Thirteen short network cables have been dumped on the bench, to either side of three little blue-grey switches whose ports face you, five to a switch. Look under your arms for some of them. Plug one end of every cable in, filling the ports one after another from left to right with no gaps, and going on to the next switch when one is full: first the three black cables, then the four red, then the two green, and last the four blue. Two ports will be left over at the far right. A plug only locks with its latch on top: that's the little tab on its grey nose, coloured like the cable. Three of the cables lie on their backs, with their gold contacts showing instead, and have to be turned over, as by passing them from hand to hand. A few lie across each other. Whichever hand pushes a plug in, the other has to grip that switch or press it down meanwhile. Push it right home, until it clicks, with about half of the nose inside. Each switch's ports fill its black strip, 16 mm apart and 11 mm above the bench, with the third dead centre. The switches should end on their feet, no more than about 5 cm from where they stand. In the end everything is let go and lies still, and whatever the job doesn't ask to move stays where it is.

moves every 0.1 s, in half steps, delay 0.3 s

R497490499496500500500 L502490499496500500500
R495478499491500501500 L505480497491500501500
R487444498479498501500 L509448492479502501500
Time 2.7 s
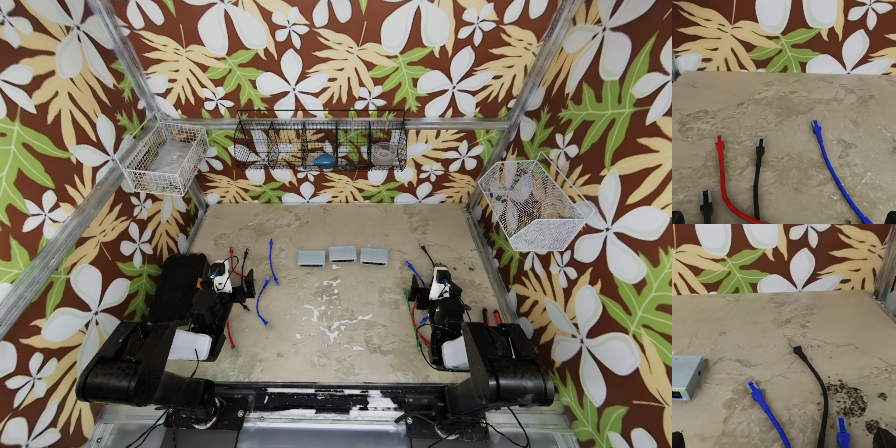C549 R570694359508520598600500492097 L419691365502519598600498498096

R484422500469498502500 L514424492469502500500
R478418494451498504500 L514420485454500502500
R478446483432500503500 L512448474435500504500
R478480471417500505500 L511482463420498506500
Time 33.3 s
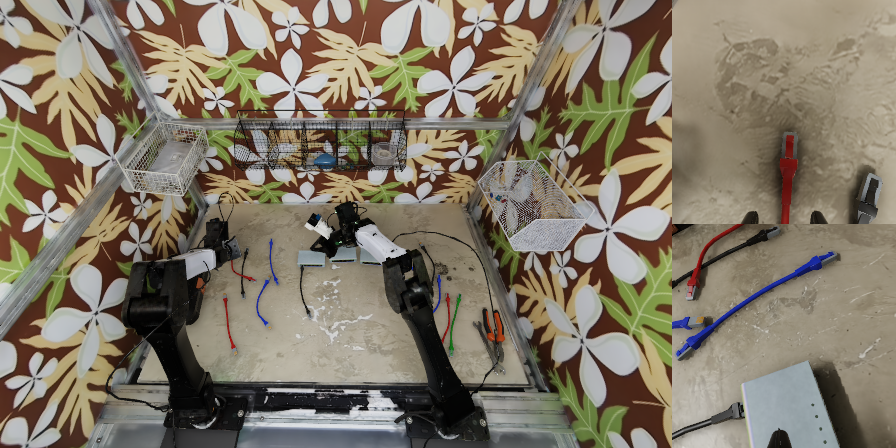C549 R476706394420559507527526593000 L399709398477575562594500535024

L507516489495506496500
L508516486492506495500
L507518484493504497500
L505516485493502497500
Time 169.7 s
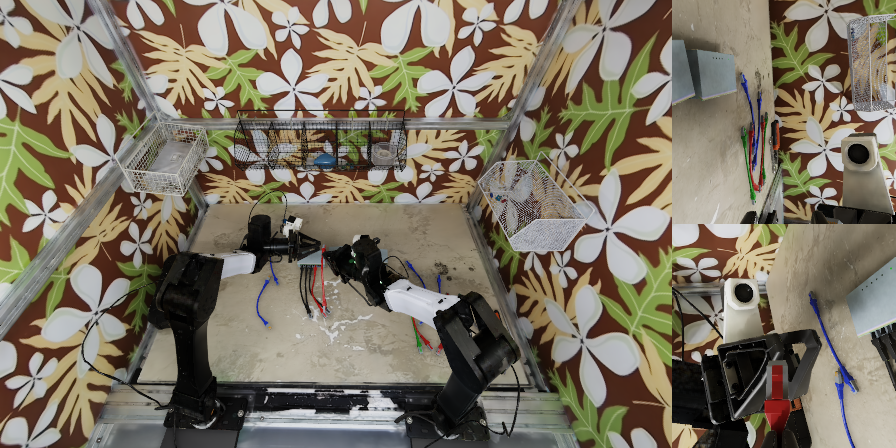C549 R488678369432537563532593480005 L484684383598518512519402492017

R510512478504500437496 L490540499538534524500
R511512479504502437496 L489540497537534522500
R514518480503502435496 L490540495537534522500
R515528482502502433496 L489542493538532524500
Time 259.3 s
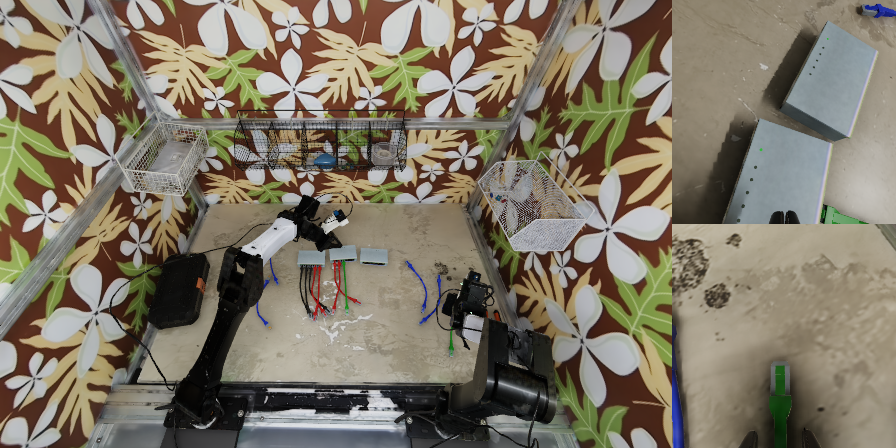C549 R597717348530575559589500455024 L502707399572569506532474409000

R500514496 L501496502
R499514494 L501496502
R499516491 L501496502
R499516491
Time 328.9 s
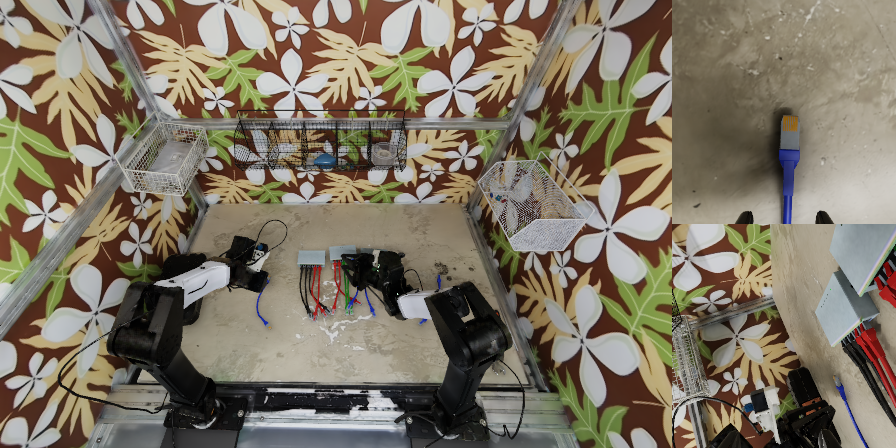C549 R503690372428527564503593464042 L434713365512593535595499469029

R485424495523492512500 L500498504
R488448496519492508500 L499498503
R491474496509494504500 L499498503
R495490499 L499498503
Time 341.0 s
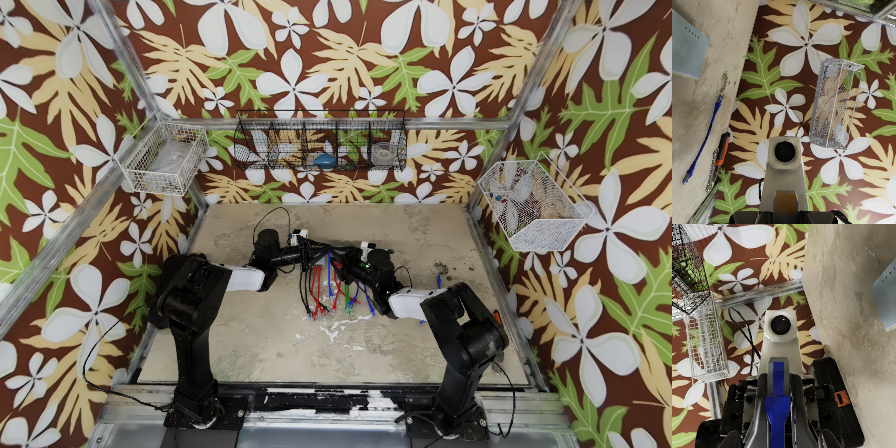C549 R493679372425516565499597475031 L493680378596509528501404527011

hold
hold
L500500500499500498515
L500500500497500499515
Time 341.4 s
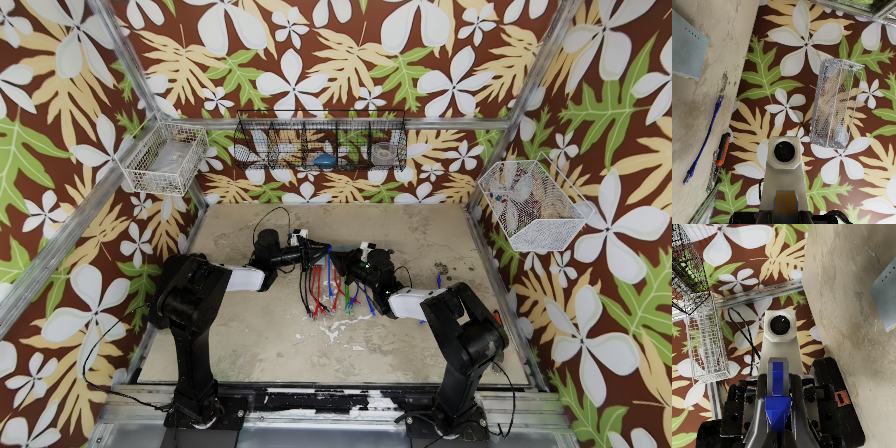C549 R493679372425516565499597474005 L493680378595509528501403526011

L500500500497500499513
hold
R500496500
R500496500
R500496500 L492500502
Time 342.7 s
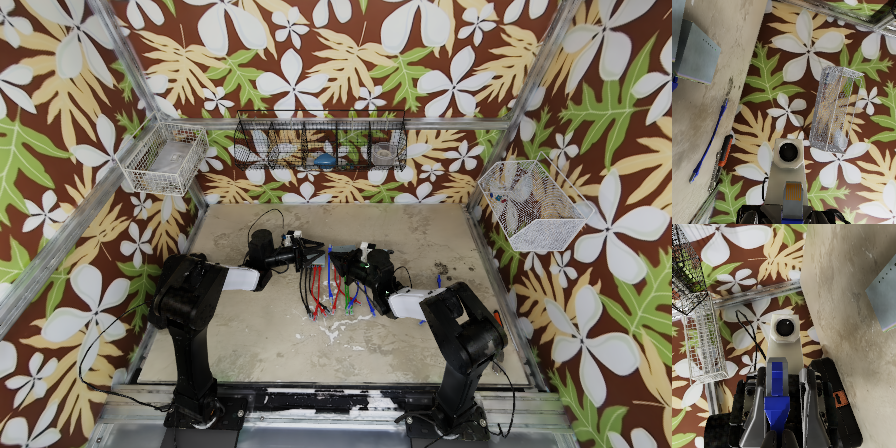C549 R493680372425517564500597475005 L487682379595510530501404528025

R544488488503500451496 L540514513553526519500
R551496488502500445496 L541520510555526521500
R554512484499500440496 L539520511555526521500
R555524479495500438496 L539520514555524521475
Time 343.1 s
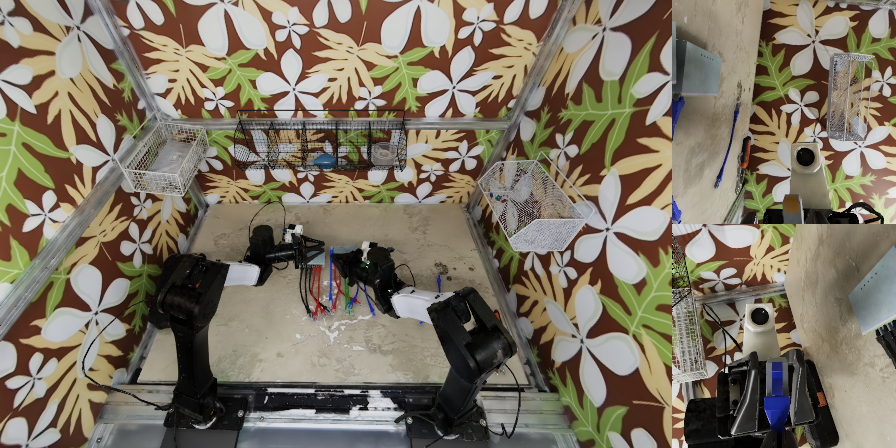C549 R495680370427525564513596476005 L489683381596511525509401511025

R555528474494500436496 L539520514556524523475
R557524475494500436496 L539522511556526523491
R559520474497500437496 L538524512556526523500
R562516475497502437496 L537526511553526522500
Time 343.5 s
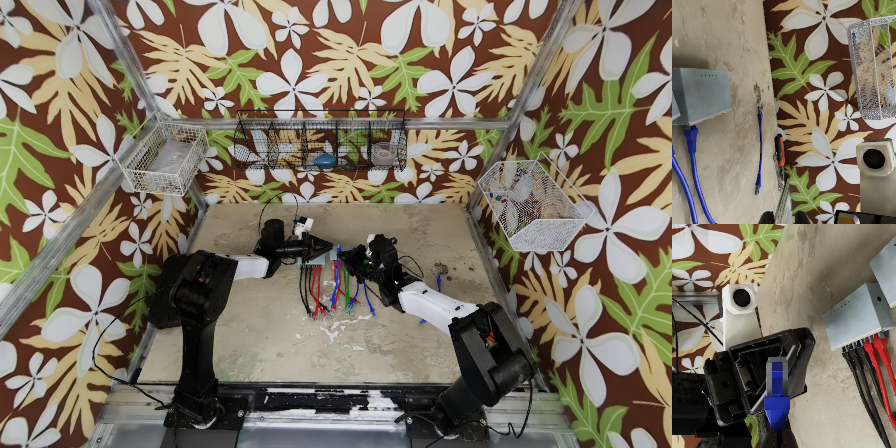C549 R501678369435541564537591480005 L495686384597516517519403485004

R560514471497502437496 L537528511553526522500
R557512471497500437496 L537528511553526522500
R559508470497500437496 L536526513553524522500
R561508470499500436496 L534528514553524522500
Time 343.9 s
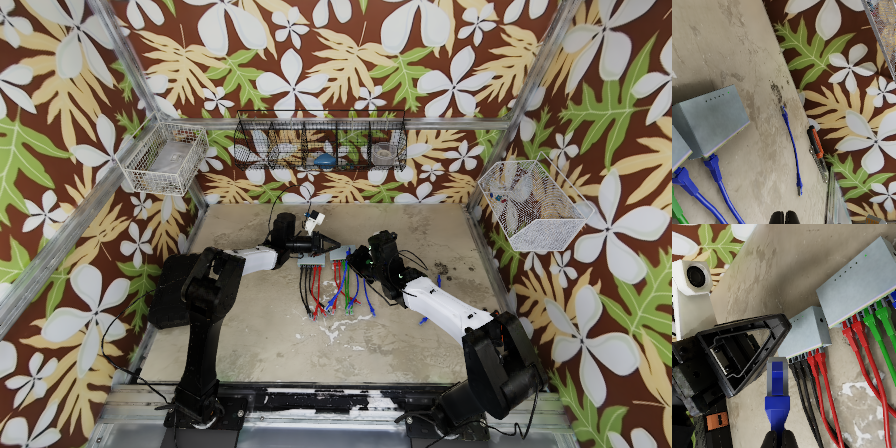C549 R508680368450557565562576481005 L501689387597522512525413459000

R564506471500502437496 L534528517554522524500
R564504471500502437496 L534530517554522524500
R567500472500502437496 L534532517554522524500
R564510478500502437496 L534532517552522525500
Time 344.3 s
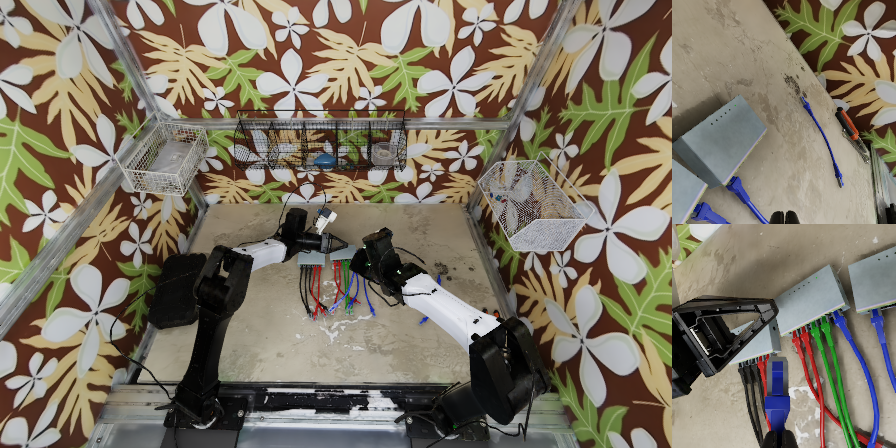C549 R513681365467569565582555483005 L508692389595529507526428436000

R563522481501502436496 L532532518552522525500
R552550490500504442496 L528532516549520524500
R545576497499504447496 L525530515548520522500
R537584496496504458496 L518526510536516518500
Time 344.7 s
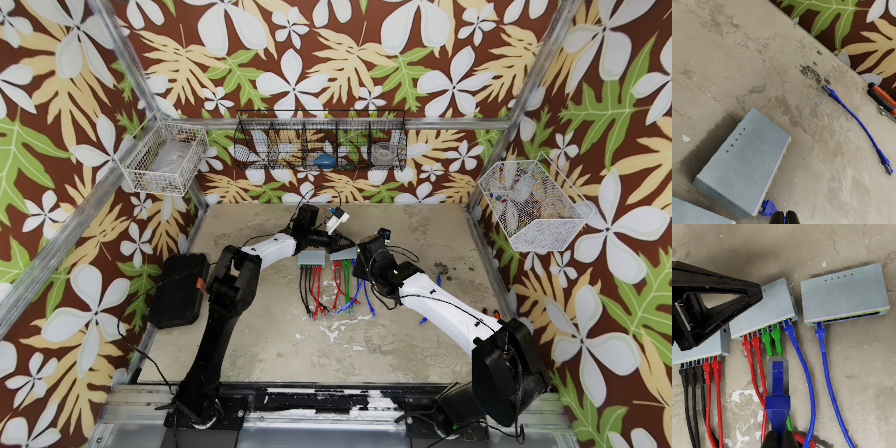C549 R519682363484574565593533485005 L513695392593536505525447419000

R534594498495504468496 L516526511533514515500
R527586507498504478496 L513528511529512513500
R521582511501506483496 L513526511526512512500
R520588514500506488496 L510534508520510509500
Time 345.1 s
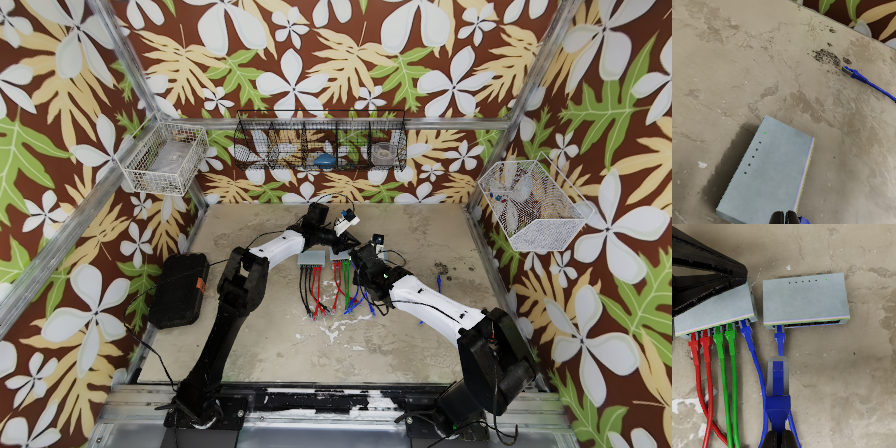C549 R524691363503575566599508486005 L519699394590544506520471407000

R519590516500506493496 L508540505514508508500
R517582518500504496496 L503542505510506505500
R520572521498504497496 L503536505509504504500
R520558525497504499496 L503526505508502502500
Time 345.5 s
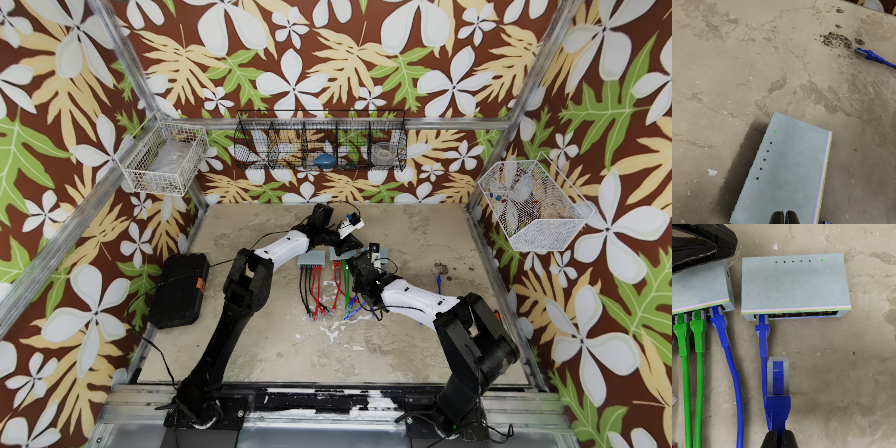C549 R525704365508575566599501487005 L521704396588548507517482403000

R519550524496504500496 L505514504509502499500
R514536515496504500496 L505510504506502499500
R509522515494502501496 L503512501
R507510519494502501496 L503512501
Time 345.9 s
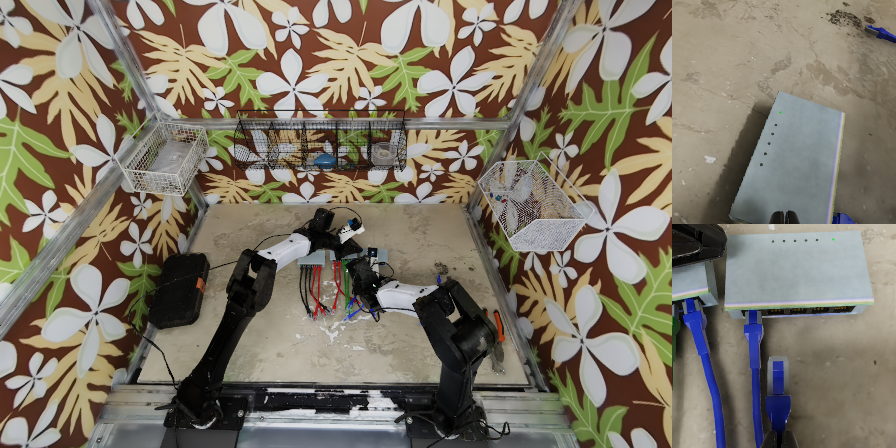C549 R526714369510575566599500486005 L520709396586550507517484403000

R510508520494502501496 L502512499
R512512512491502501496 L502512499
R513516502490502499496 L502512499
R511518498490500499496 L502512499
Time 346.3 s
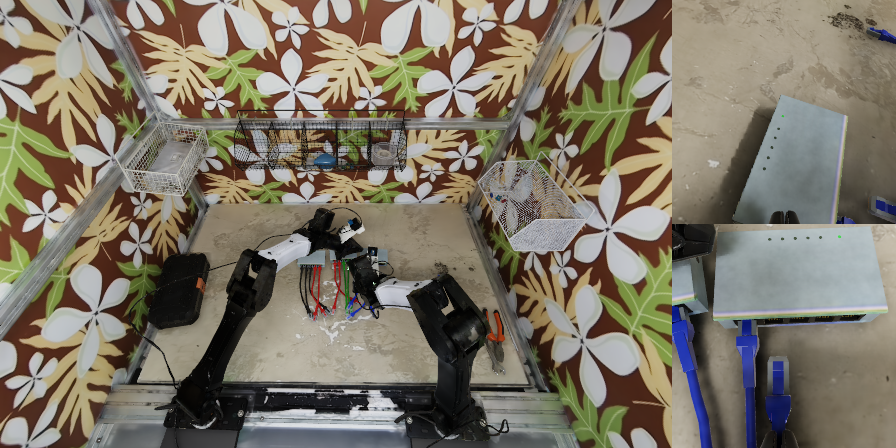C549 R526717372509575566599500486005 L521709396587549508517485403000

R511518496490500499496 L502508499
R510518494489500497496
R509518495492498498496 L500496500
R509516495492498498496 L501494502
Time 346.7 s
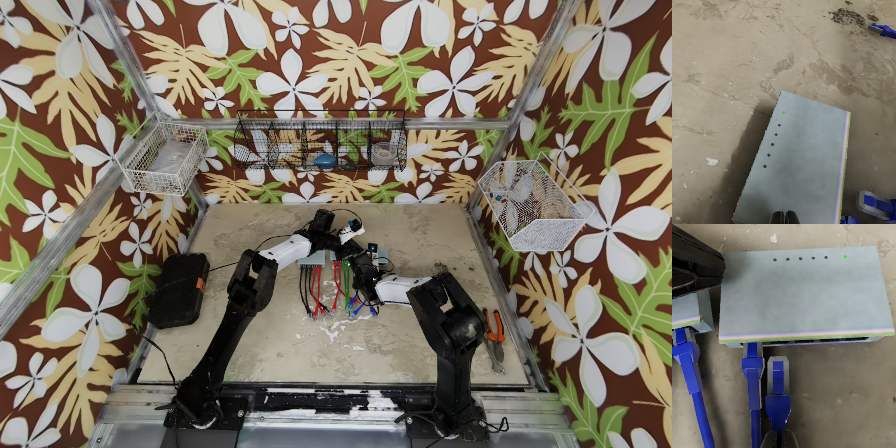C549 R526717375508575566599501486005 L521711396587550507517485402000

R509518495492498498496 L500494500
R510516497492498498496 L500494500
R508516498492498498496 L500494500
R506514499493498500496 L500494500
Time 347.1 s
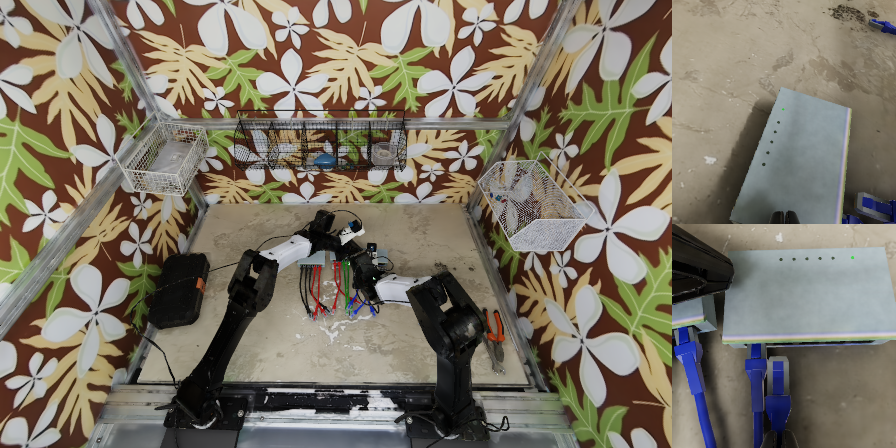C549 R525717375507575565599501488005 L521712396586550507516486402000

R506512499493500500496 L500494500
R508514498493500500496 L500494500
R511514498493502500496 L500494500
R511514498493502500496 L500494500
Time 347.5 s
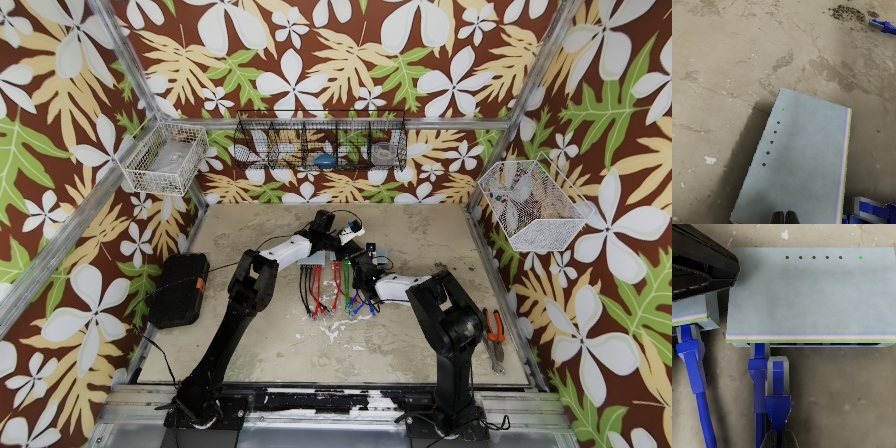C549 R525717375506576565600500491005 L521712396586550507516486402000

R512514500495502499496 L500494500
R511512498495502499496 L500494500
R512512497495504499496 L500494500
R511512496493504500496 L500496500
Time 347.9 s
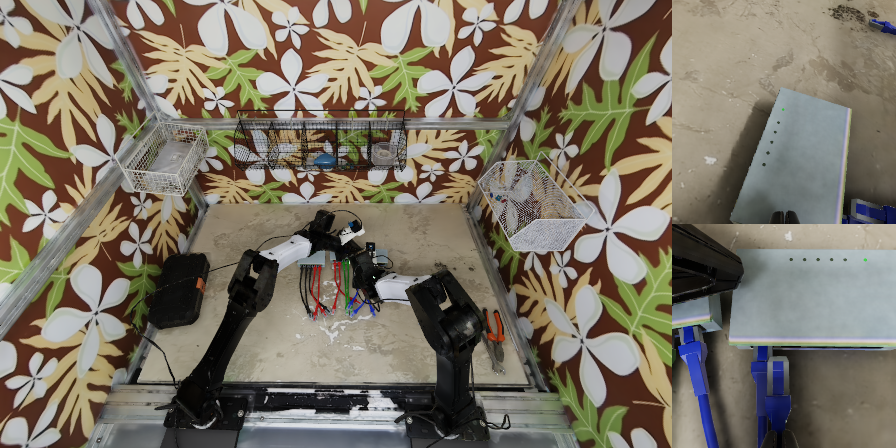C549 R525717376505576565600500492005 L521712396586550507516486402000

R511512498494504501496 L500496500
R510512497493504500496 L500496500
R508512493495502499496 L500496500
R504510491 L500496500
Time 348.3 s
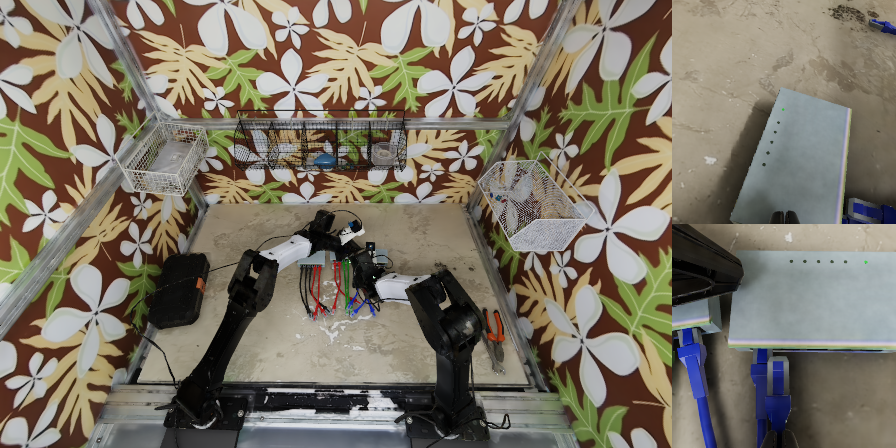C549 R525717376505576565600500492005 L521712396586550507516486402000

R502506492 L500496500
R501504495 L500496500
R501502495 L500496500
R501502497 L500496500
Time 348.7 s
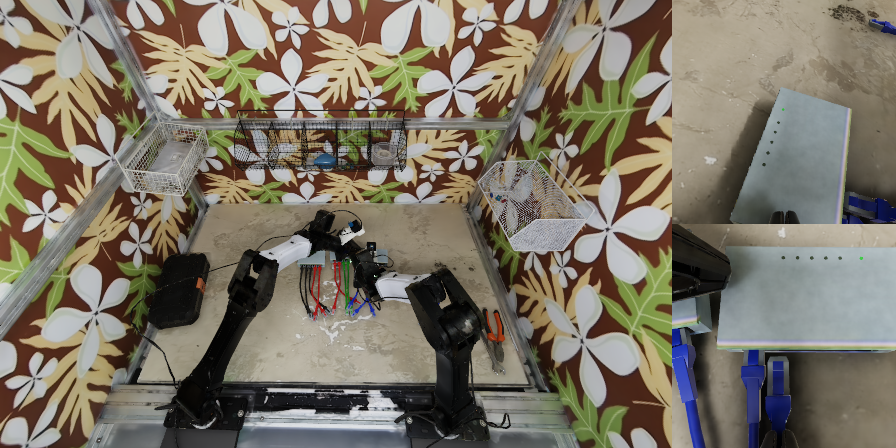C549 R526718376506577563600499491005 L521712396586550507516486402000

L500496500
L500496500
L500496500
L500496500
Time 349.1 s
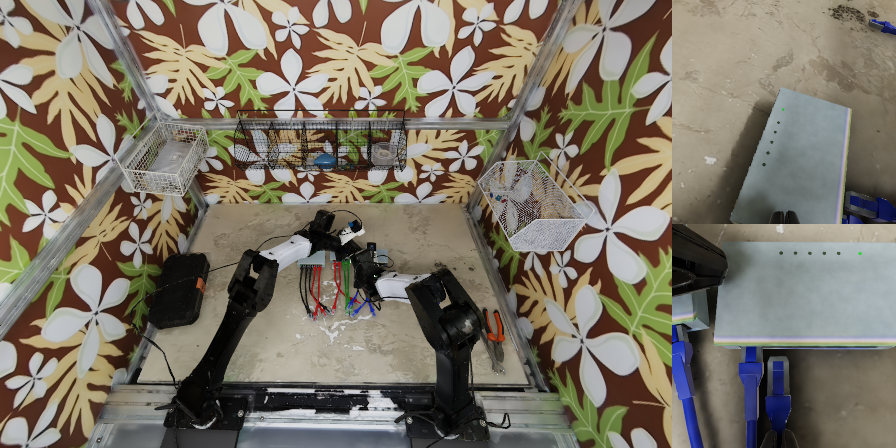C549 R526719376506578563600500491005 L521712396587550507516486402000

hold
R503502501
R503502501
R503502501
R502500503
R502500503
R503500505
R503500505
R503500505
R502500503
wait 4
R498498504
R498496504
R498496504
R498496504
R498496504
R498496504
R498496504
R499496503
hold
hold
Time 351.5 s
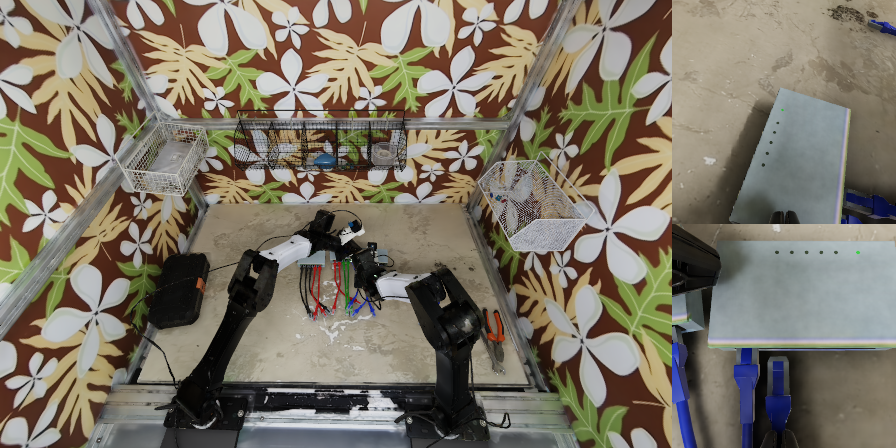C549 R527719376506578563600500490005 L521711396587550507516486402000

R501500502
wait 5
L500514500
R499500503 L501526502
L496540498498500504500
L494554494492498507500
L489566490487498510500
R500500500 L487572489487496513500
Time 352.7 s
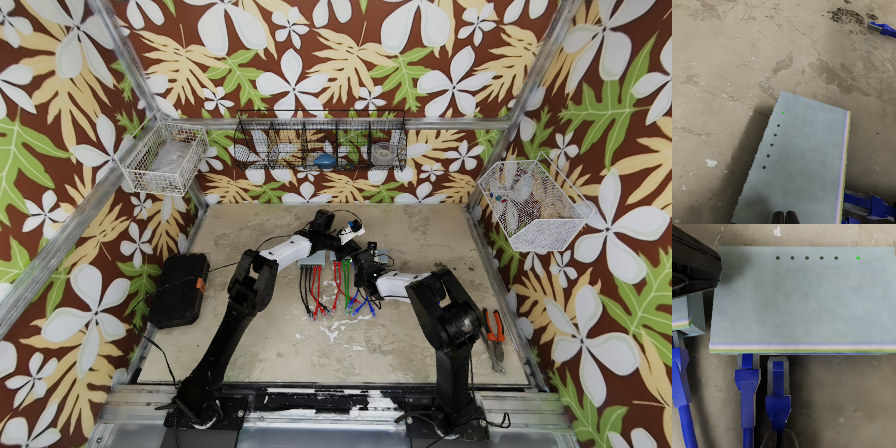C549 R527719377506578563600500490005 L521711396587549507516486402000

R501500502 L483584487483496515500
L482596485481494519500
L483592487482494517500
R501500502 L484588489483496515500
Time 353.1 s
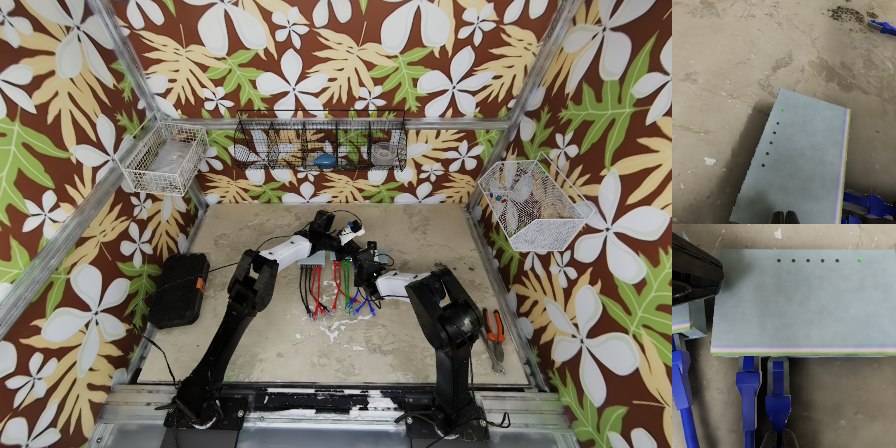C549 R526719377506577563600500490005 L521712396587550507516486402000

L485584490485496514500
R501502502 L488582491487496513500
R502500503 L489580490487496513500
R502500503 L489580493488496512500
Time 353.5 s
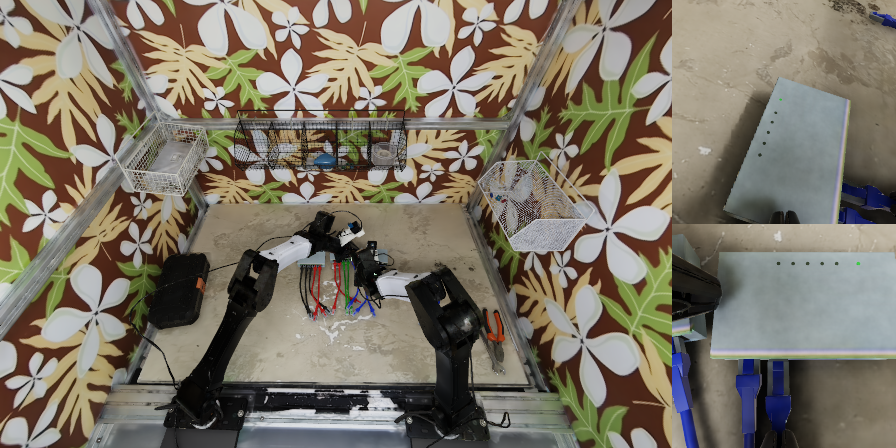C549 R527719377506577563600500491005 L520713395586551506517484403000

R501500506 L489578493488496512500
R502500508 L489576493488496512500
R502500508 L491562493491496512500
R503498505 L493554497495496510500
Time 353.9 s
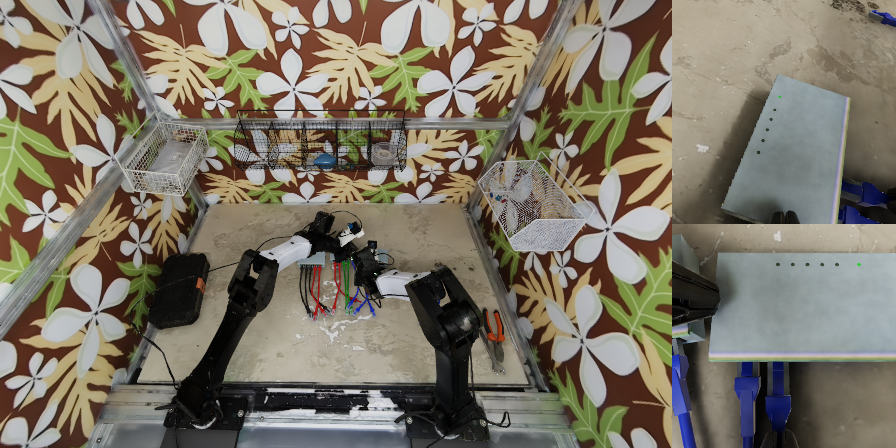C549 R527719378506578563600500491005 L520714395586551505516483403000

R503498505 L495546499496496509500
R503498505 L497542499498496508500
R503498505 L498536501498496508500
R505498504 L498530501499496505500
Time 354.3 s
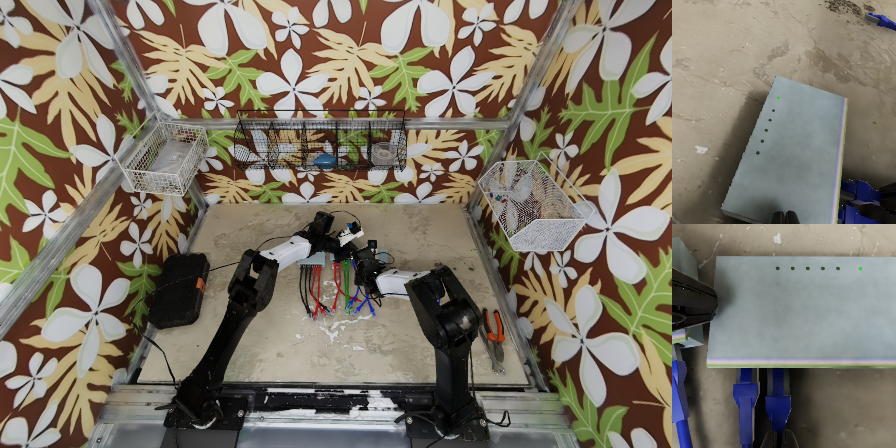C549 R527719379506578562600500491005 L520714395586550505515483403000

R505498504 L501524502500498504500
R503498505 L502520503502498503500
R503498505 L502520503
R503498505 L502520503
R502498503 L502520503
L501520502
L501520502
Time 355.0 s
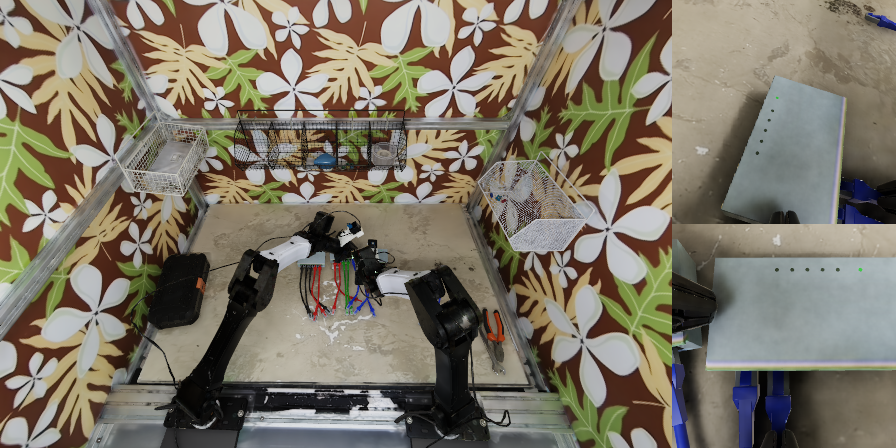C549 R527719379506578562600500491005 L520714395587550505515483403000

L501520502
L499520503
L499520503
L498518501
L500518500
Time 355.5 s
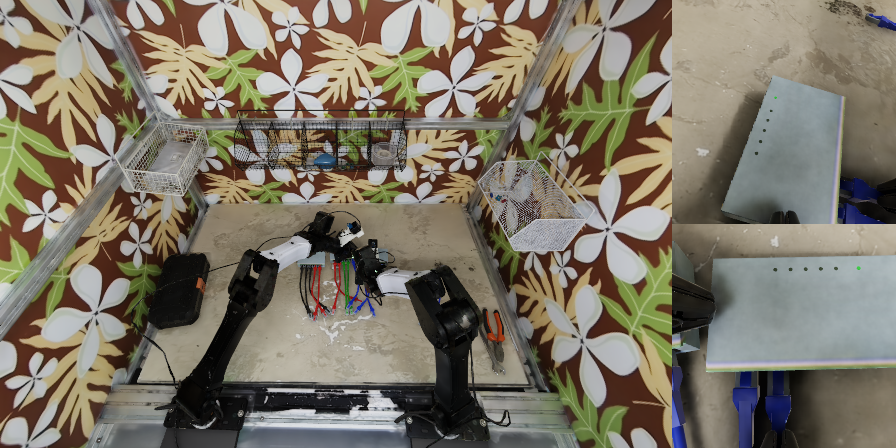C549 R527719379506578562600500491005 L520714395587550505515483403000

L497518499
L497518499
L497518499
L497518499
R499490510505500501496 L492542495495496510500
R499484517508500502496 L488560491489494513500
R499484517509500504496 L488562491489494513500
R498476527512500504496 L487568489488494514500
R497470534515500505496 L484574489487494517500
R496470533515500505496 L484574489485494518500
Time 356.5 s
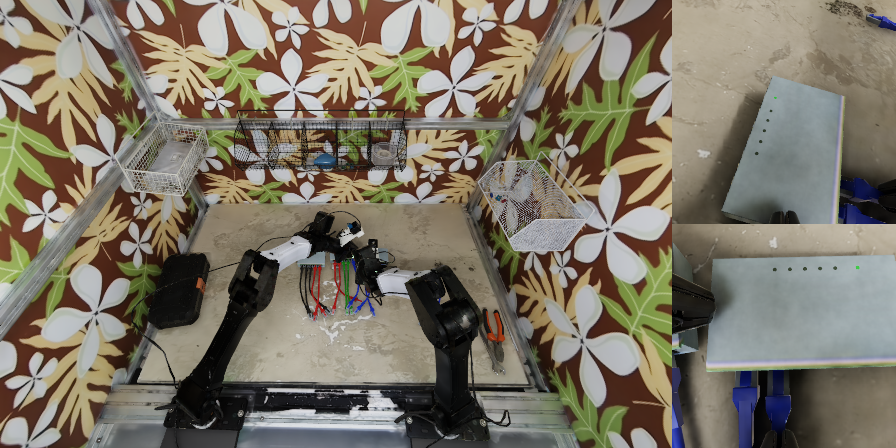C549 R528719379506578562600500491005 L520714395587549505515484402000

R494470529515500505496 L483574487485494518500
R490470527515500505496 L480574486482492517500
R488470523513498506496 L477574486484492519500
R486476520510498505496 L481562488486494515500
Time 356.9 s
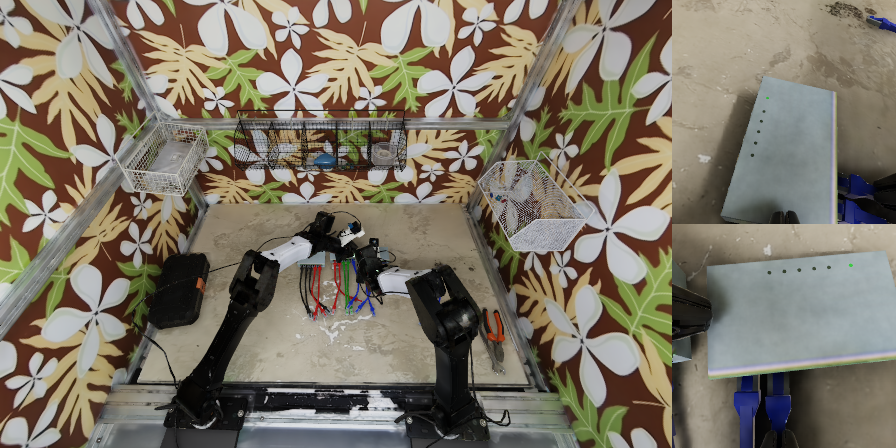C549 R529719381507577563600499490005 L521714396587549505515485402000

R486480515510498505496 L482552490489494513500
R487484513508498505496 L485546490491494512500
R488486512507498503496 L486540492492496510500
R489488509505498504496 L487536494492496510500
R488492507 L490530495493496509500
R489494504502498503496 L490524495495496508500
R488496503501498502496 L491518496497496507500
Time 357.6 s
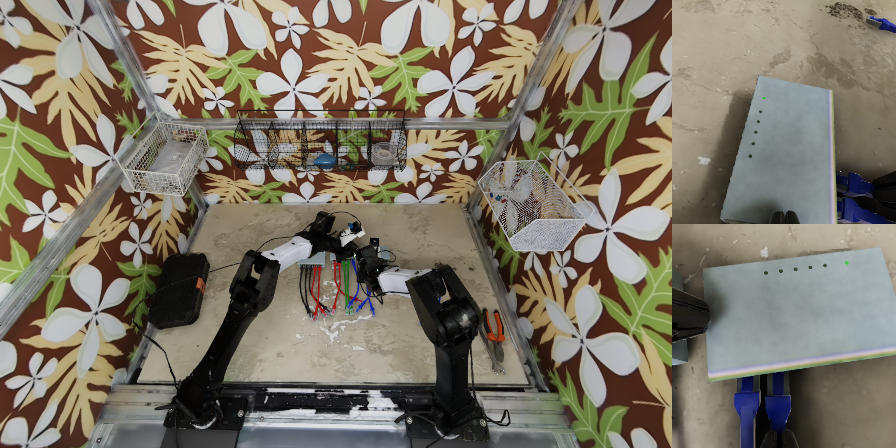C549 R529719381507577563599499490005 L521714396587548505514485402000

R488496503 L491518496497496507500
R488496503 L491518496497496507500
R488496503 L491520496495496508500
R488496503 L491520496495496508500
R488496503 L491520496495496508500
R489496502 L491518496495496508500
R489496502 L491518496495496508500
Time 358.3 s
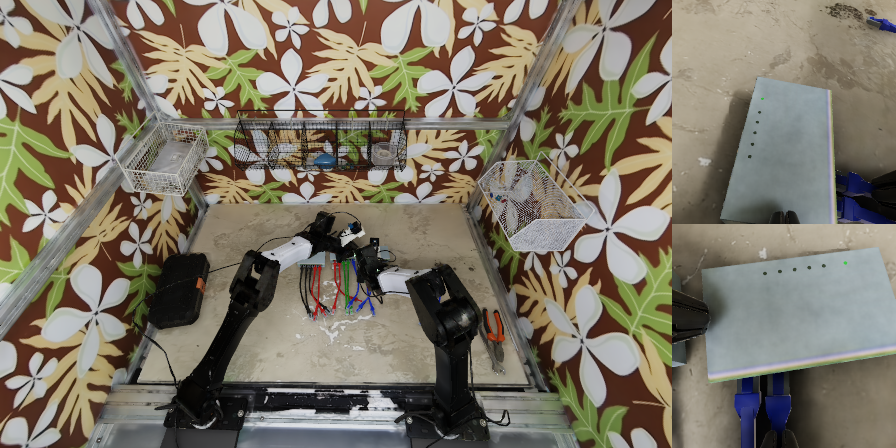C549 R529719381508577563599499490005 L521714396587548506514485402000

R489496502 L491518496495496508500
R489496502 L491518496495496508500
R489496502 L491518496495496508500
R489496502 L491518496495496508500
R491496501 L491518496495496508500
R492496502 L491518496495496508500
R492496502 L491518496495496508500
R492496502 L491518496495496508500
R492496502 L491518496495496508500
R492496502 L491518496495496508500
R492496502 L491518496495496508500
R494496501 L491518496495496508500
R494496501 L491518496495496508500
R494496501 L491518496495496508500
R494496501 L491518496495496508500
R496486512508492505496 L484548489489494513500
R496476524511488507496 L476576484482492520500
R497468530516484507496 L472600480475490524500
R496456544522476510496 L468610477473490528500
R493442555532472514496 L467618476471490529500
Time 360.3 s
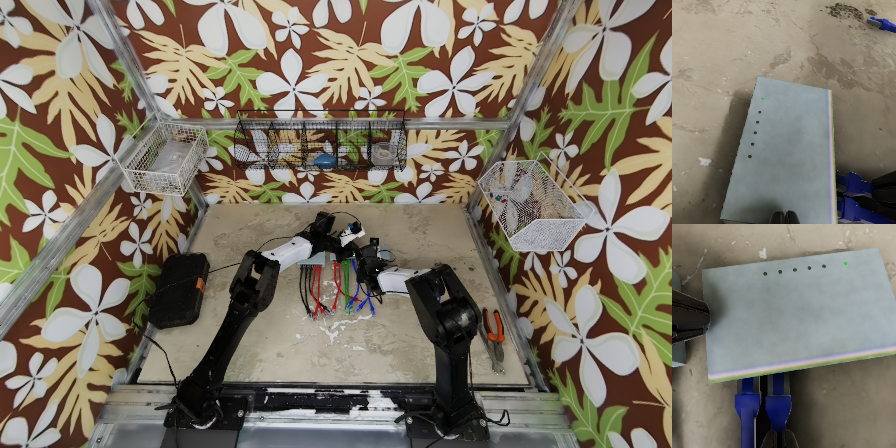C549 R529719381508577563599498490005 L521714396587548506514485402000

R490442550532478514496 L467618476471490529500
R491444543528484511496 L466618471470490527500
R488444538528490511496 L467618468470492527500
R487444536526492512496 L467618468470492527500
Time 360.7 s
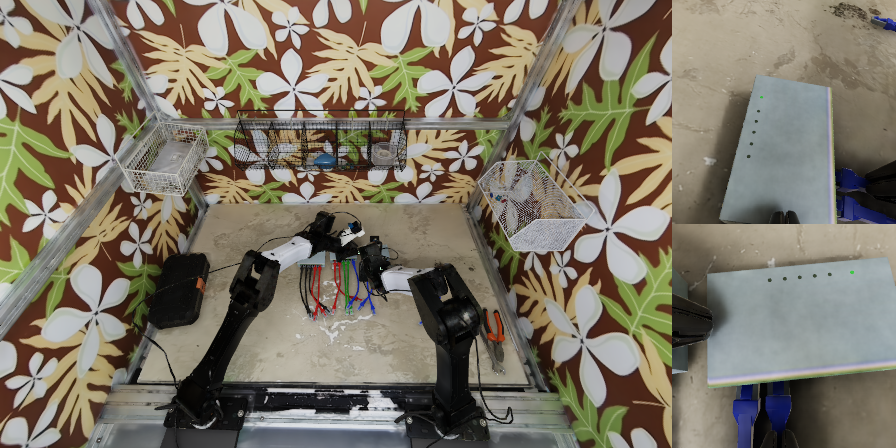C549 R530719383502577564600499498005 L521714397587549507515486402000

R490456527521492511496 L472596473474494523500
R492464519517492509496 L477580474478494518500
R494470513512492509496 L479566477481496516500
R496476509510494505496 L483558480483496515500
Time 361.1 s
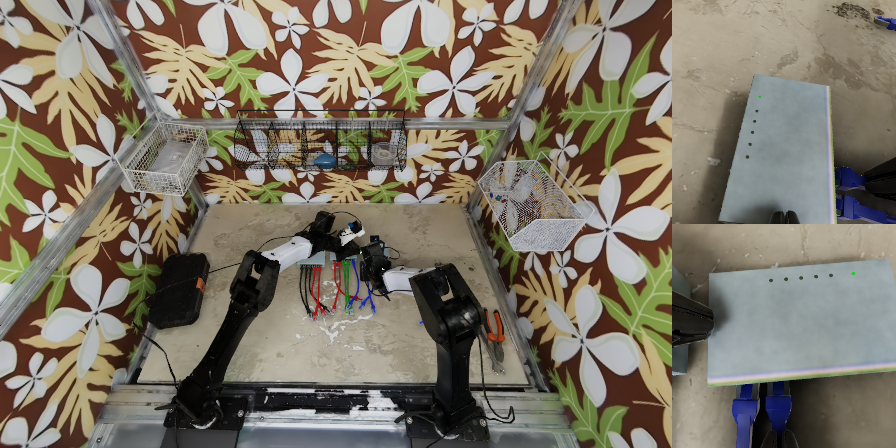C549 R530719384501576565600499500005 L521714397587549507516487402000

R496480505509494507496 L484548481484498512500
R497484502506494506496 L485542483486498511500
R497488499505494504496 L488538484487498510500
R499490498503494505496 L488532484489498509500
R500494496502494503496 L488528484489498509500
R499494494502494503496 L489526486491498508500
R500496493500494504496 L491522485491500508500
R501498490499494503496 L492518486490500506500
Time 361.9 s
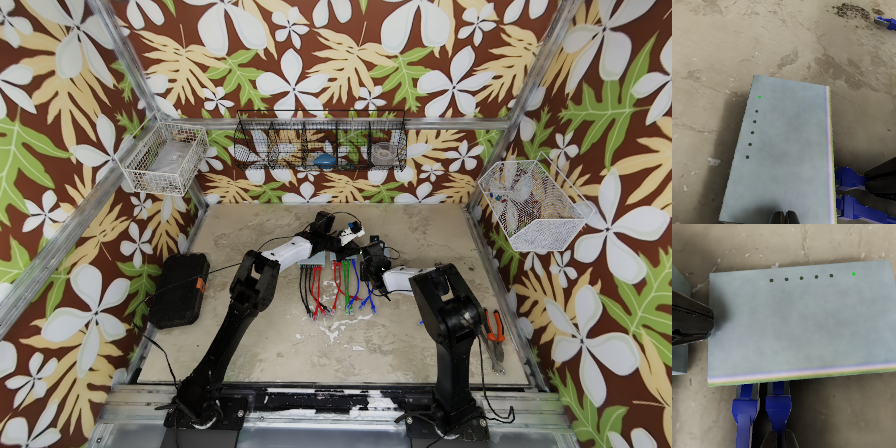C549 R530719384501576565600498500005 L521714397587548508516487402000

R501498490499494503496 L492518486490500506500
R501498490499494503496 L492518486490500506500
R501498490499494503496 L492518486490500506500
R501498490499494503496 L492518486490500506500
R501498490499494503496 L492520486490500506500
R501498490 L492520486490500506500
R499498491 L492518486490500506500
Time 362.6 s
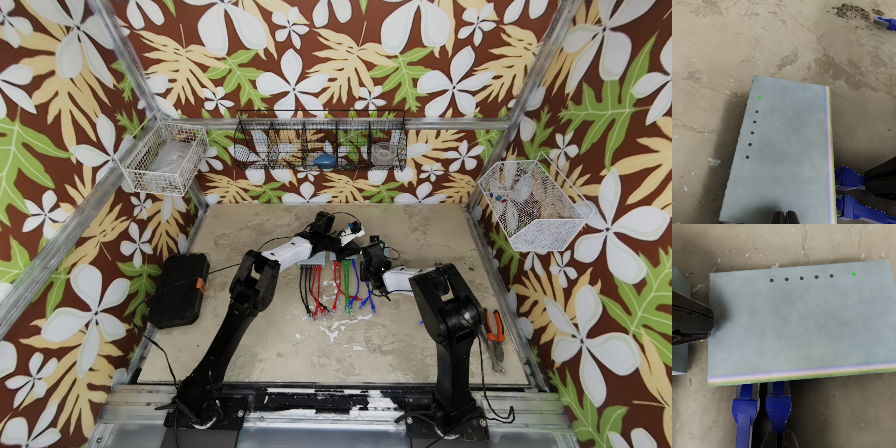C549 R530719384501576565600498501005 L521714397587548508516488402000

R503498493 L492520486491500508500
R505498497 L493518485492500507500
R505498497 L493518485492500507500
R508498498 L495520484492500507500
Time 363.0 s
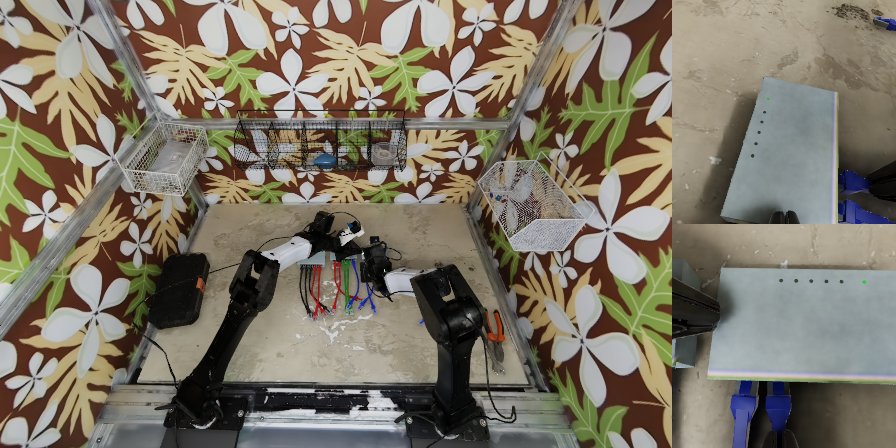C549 R530719383497576565600501504005 L521714397587548508516487402000

R508498498 L496520486491500508500
R508498498 L496520486491500508500
R509498499 L496520486492500507500
R509500499 L496518486492500507500
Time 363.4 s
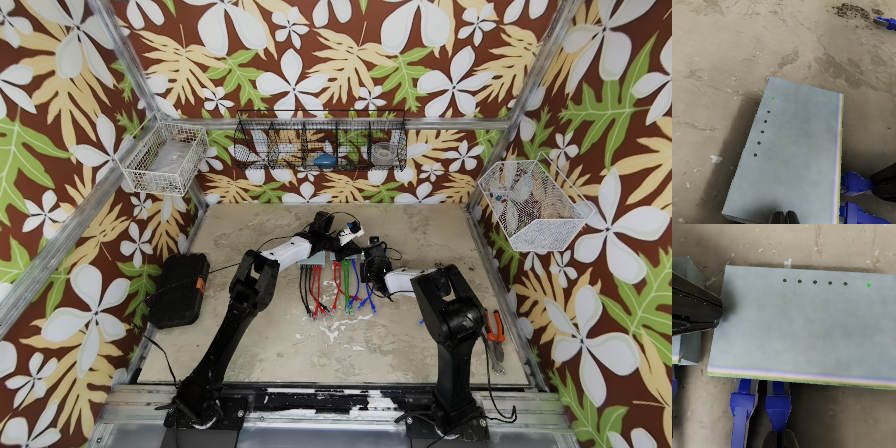C549 R529719383496576565600501505005 L521714397587548508516487402000

R508500502 L496520486492500507500
R507500500 L496520486492500507500
R508492509505508497496 L489548478484498512500
R511482519511512498496 L482578474476494519500
R509474527514514501496 L476606468469492526500
R510472529514514501496 L475612466467492527500
R512456544523520503496 L467638461461490533500
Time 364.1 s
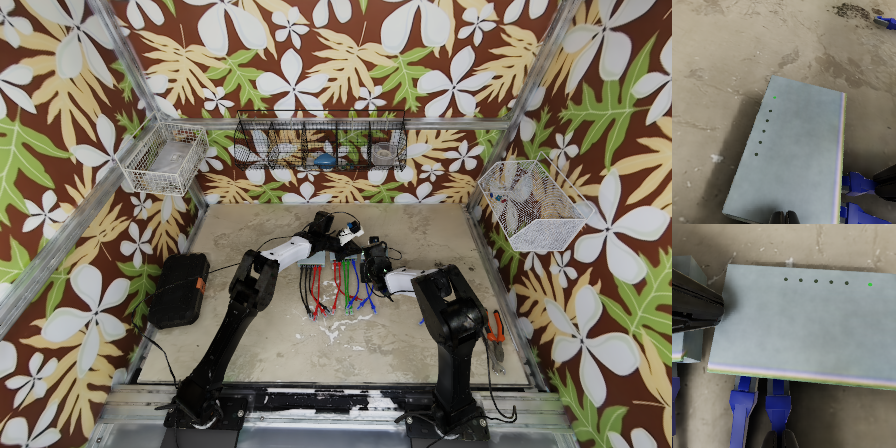C549 R529719383496576564600501505005 L521714397587548508516487402000

R511456545523520503496 L468638463463490532500
R511458542521518504496 L468636463465490530500
R510458543522518506496 L467636461466490532500
R510458543522516506496 L466636462466490532500
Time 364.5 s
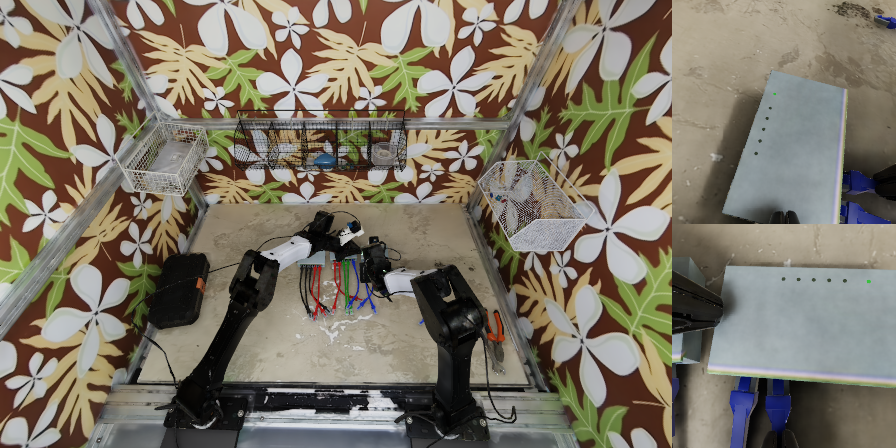C549 R529719383498576565600500504005 L521714397587549507516486402000

R510458543522516506496 L466636462466490532500
R510458543522516506496 L467636461466490532500
R510460543521516504496 L467636461466490532500
R509460542519514505496 L466636462466490532500
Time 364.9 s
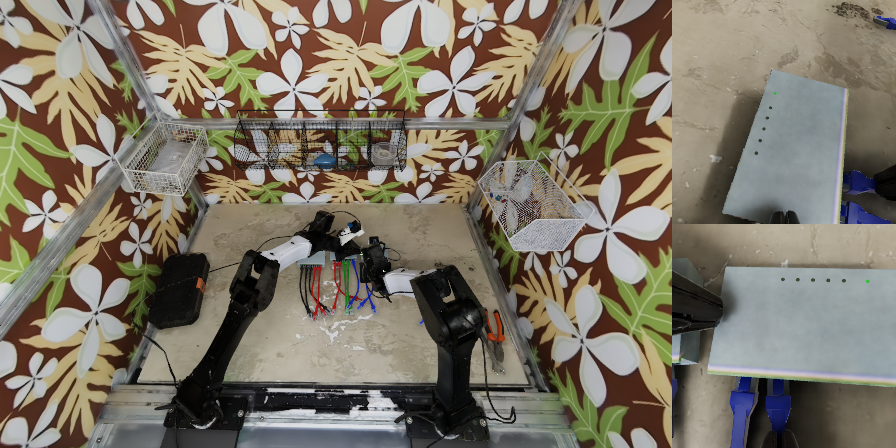C549 R529718382499576565600499503005 L521714397587549507515486402000

R507460543519512505496 L466636462466490532500
R503462540519508505496 L462636460463490532500
R499464538519506505496 L459638459461490533500
R497468534517504506496 L458638457458490532500
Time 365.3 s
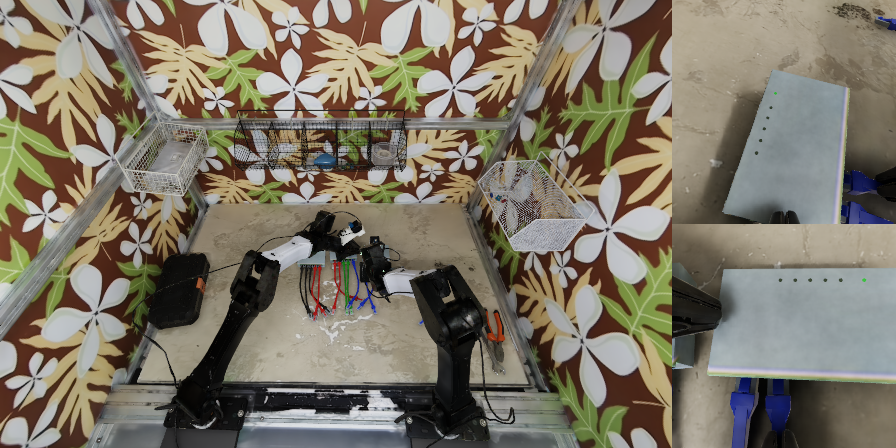C549 R530718383501576566600499500005 L522714398587549508516488402000

R496470533517504506496 L457638456458492532500
R500500500500500500496 L500500500500500500500
R500500500 L500500500
L498508497
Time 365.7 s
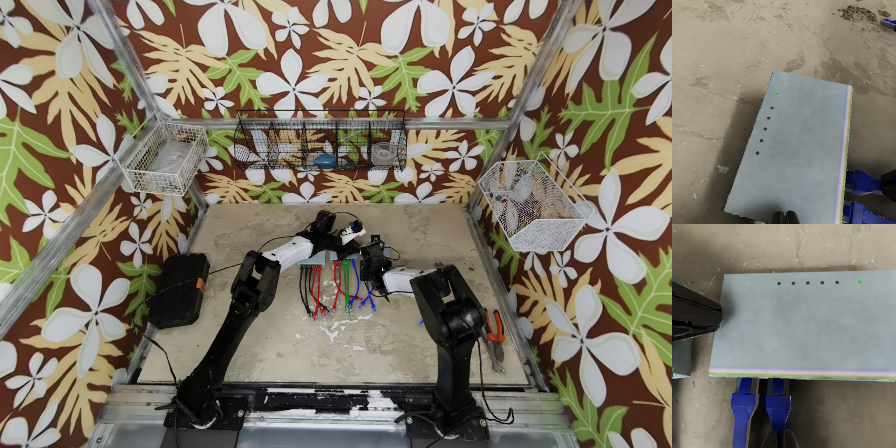C549 R530717384502575566600499498005 L522713399587548510516490402000

R497510490 L493518488489500504500
R495518484494494501496 L491528482485502507500
R494522483494494501496 L491532477484502508500
R493522481491492501496 L489532478484502508500
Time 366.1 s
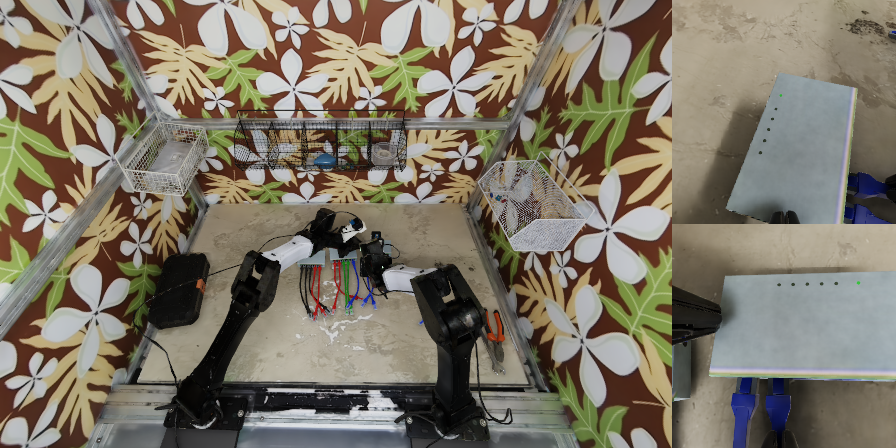C549 R531714386505572569600498495005 L523710401588545514518496402000

R495522480491492501496 L489532478484502508500
R495536464488494503496 L491532477484502508500
R495548449483496503496 L491530477484502508500
R496554439481498504496 L490528480485502507500
R501556436479500503496 L493520485489502504500
